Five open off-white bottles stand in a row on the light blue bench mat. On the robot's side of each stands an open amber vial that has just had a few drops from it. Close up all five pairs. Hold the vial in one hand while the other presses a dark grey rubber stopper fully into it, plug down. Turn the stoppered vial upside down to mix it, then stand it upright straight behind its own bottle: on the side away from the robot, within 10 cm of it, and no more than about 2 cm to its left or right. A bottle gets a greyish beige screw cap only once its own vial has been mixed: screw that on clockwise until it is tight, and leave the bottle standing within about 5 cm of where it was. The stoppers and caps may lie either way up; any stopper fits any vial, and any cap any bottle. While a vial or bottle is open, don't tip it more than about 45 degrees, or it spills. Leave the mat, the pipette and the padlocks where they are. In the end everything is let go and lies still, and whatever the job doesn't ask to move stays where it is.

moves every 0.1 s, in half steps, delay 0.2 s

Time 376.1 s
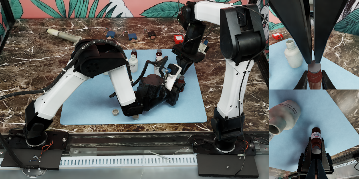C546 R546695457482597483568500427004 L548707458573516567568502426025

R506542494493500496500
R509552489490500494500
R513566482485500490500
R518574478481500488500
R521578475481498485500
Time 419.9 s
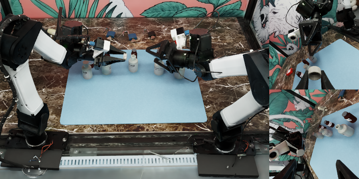C546 R516675461415522547540586531071 L495675458599508493489557418022

R445432470565472532500 L523454486523512486490
R434448473552474526500 L510466492516508489490
R443446478544482521500 L504474498513504491490
R456438491538490519500 L501478498511504493490
R478426500536498518479 L501480498510504495490
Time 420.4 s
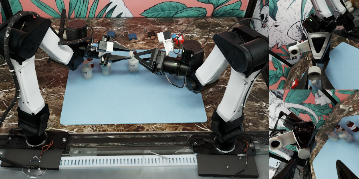C546 R504677457405502533521581555071 L500671457599502486488566426022

R492432505531500518479 L502480497510504495490
R498444506526502514488 L502482497508504495490
R500450504523502512500 L500488496507504497490
R501450506523502512500 L500492496
R501450506523502512500 L499496497
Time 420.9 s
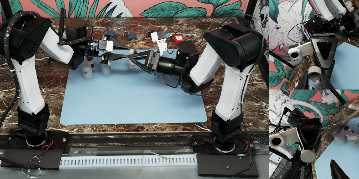C546 R500674456404497528516578561051 L500669457599501486489568428022

R501456506520502510500
R501466503516502508500
R502480501511502505500
R503488499506502502500
R502494501
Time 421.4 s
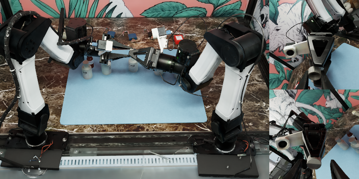C546 R499669456405491528512573567051 L500669457599501484488569429022

hold
hold
hold
hold
R500506500
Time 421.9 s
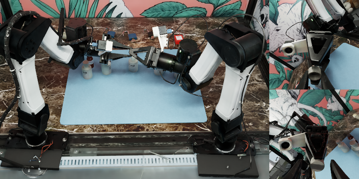C546 R500668456405489528512571569051 L500669457599501484488569429022

R500506500
R500504500
hold
hold
hold
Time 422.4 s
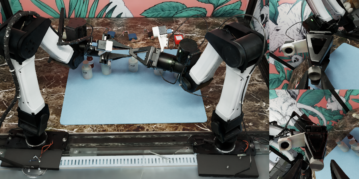C546 R500668456405489529513572568051 L500669457599501484488569429022

hold
R500500500500500500460
R500500500500500500460
R500500500500500500469
R499500497502498501480
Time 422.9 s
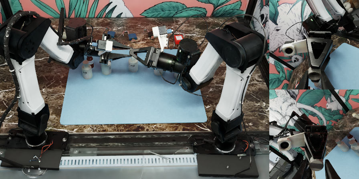C546 R500668456405490529513572568027 L500669457599501484488569429022

R499500497502498501480
R499498497502498501480
R501498498 L502500501500498500519
R501500498 L502500501500498500519
R499500497 L500500500500498500516
hold
